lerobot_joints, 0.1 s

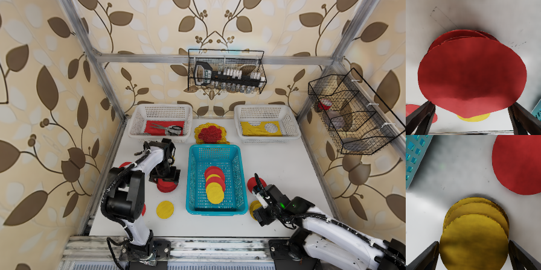R joints 39 53 24 -43 3 9, 143 -197 38, 27 15 -95, 49 -87 0, 81. L joints -11 101 68 -64 1 -8, 277 243 58, -11 -1 -99, -7 -100 1, 88. Camera -99 76 900, 62 -1 -79, -1 -100 0
{"right_j1.pos": 39.2, "right_j2.pos": 53.4, "right_j3.pos": 24.3, "right_j4.pos": -43.0, "right_j5.pos": 3.5, "right_j6.pos": 9.4, "right_grip.pos": 87, "left_j1.pos": -11.3, "left_j2.pos": 101.0, "left_j3.pos": 68.5, "left_j4.pos": -64.2, "left_j5.pos": 1.2, "left_j6.pos": -8.1, "left_grip.pos": 95}

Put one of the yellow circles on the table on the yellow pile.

{"right_j1.pos": 38.5, "right_j2.pos": 51.4, "right_j3.pos": 23.3, "right_j4.pos": -40.0, "right_j5.pos": 4.3, "right_j6.pos": 9.4, "right_grip.pos": 82, "left_j1.pos": -10.8, "left_j2.pos": 103.4, "left_j3.pos": 67.0, "left_j4.pos": -62.4, "left_j5.pos": 0.9, "left_j6.pos": -7.1, "left_grip.pos": 92}
